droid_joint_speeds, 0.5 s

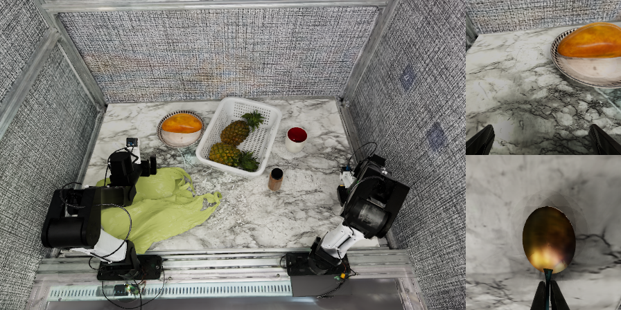R joints -36 93 47 -43 -2 -36, 204 -449 19, 2 0 -100, -1 -100 -1, 6. L joints 1 87 25 34 1 5, 386 310 96, 88 0 -47, -3 -100 -6, 93. Camera -183 -37 961, 55 0 -84, -2 -100 -1

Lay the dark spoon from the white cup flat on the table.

[0.00, 0.01, 0.01, 0.00, 0.01, -0.01, 1.00, 0.00, 0.00, 0.00, 0.00, 0.00, 0.00, 0.00]
